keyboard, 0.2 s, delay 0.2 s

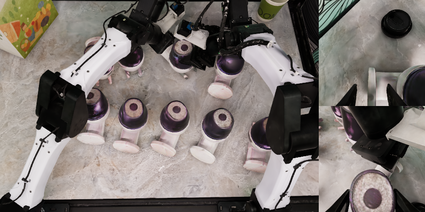R 97 713 457, -67 69 25, 23 -13 96, 67. L 41 751 533, 46 76 45, 64 6 -76, 47. Camera 828, 2 93 37, 100 -2 0

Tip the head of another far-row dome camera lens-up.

R> s1 x19
